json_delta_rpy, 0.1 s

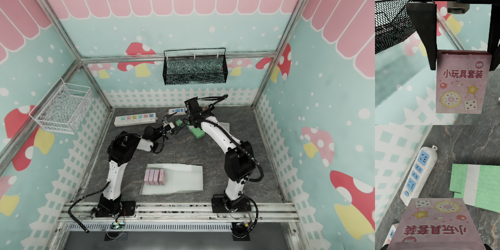R 443 -133 213, 69 3 -73, -61 -51 -60, 65. L 444 -40 185, 42 -86 29, -62 -51 -60, 82. Camera -152 -93 922, 60 0 -80, -3 -100 -2

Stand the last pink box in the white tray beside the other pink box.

{"right": {"position": {"x": -0.9, "y": 0.4, "z": -0.3}, "rotation": {"roll": -0.2, "pitch": 0.1, "yaw": 0.5}, "grip": 0.65}, "left": {"position": {"x": -3.1, "y": 13.9, "z": 1.1}, "rotation": {"roll": 0.8, "pitch": 1.0, "yaw": 0.9}, "grip": 0.90}}
